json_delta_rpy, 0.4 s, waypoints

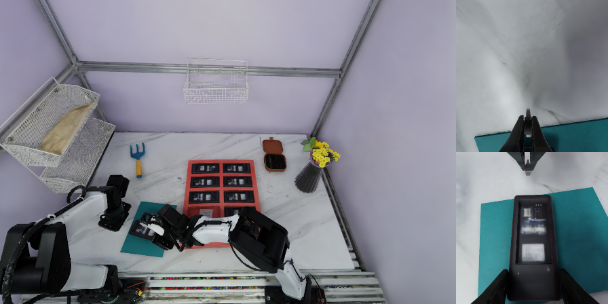R 188 192 35, 16 67 -72, 97 -23 -1, 55. L 219 356 42, 4 25 -97, 98 -22 -2, 9. Camera -98 -54 862, 65 0 -76, 3 -100 3

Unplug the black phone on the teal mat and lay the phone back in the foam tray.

{"right": {"position": {"x": 0.9, "y": -1.7, "z": 32.7}, "rotation": {"roll": 0.1, "pitch": 0.1, "yaw": -0.1}, "grip": 0.43}, "left": {"rotation": {"roll": 0.1, "pitch": 0.0, "yaw": 0.0}, "grip": 0.00}}
